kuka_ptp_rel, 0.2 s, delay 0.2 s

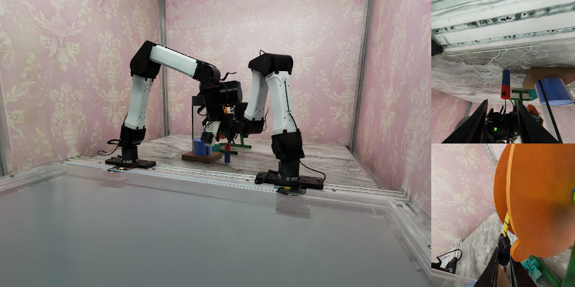R joints 46 105 32 68 -12 32, 291 46 126, 53 84 -13, 67 -51 -54, 16. L joints -91 105 84 -62 -27 99, 71 -62 117, 45 -12 -88, 15 99 -6, 46. Camera -796 -343 273, 92 33 -19, 34 -94 0

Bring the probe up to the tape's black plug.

R: GRIP(0.0)
L: PTP_REL {A1 -0.08, A2 -0.23, A3 -0.27, A4 0.26, A5 -0.20, A6 -0.06}
L: GRIP(45.5)
